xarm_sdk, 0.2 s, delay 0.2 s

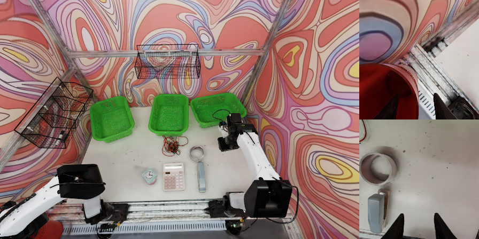R 266 -304 168, 24 5 -97, 17 -99 -1, 40. L -40 527 155, 33 39 -86, 76 -65 0, 46. Camera -122 -65 881, 64 0 -77, -2 -100 -1
right.set_servo_cartesian([266.4, -304.0, 168.4, -179.5, -14.4, 9.5])
right.set_gripper_position(375)
left.set_servo_cartesian([-40.0, 526.9, 154.8, 179.8, -30.7, 49.6])
left.set_gripper_position(434)

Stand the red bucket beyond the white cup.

right.set_servo_cartesian([266.2, -304.2, 168.7, -179.5, -14.4, 9.5])
right.set_gripper_position(372)
left.set_servo_cartesian([-39.2, 532.8, 142.3, 179.3, -30.7, 49.9])
left.set_gripper_position(436)
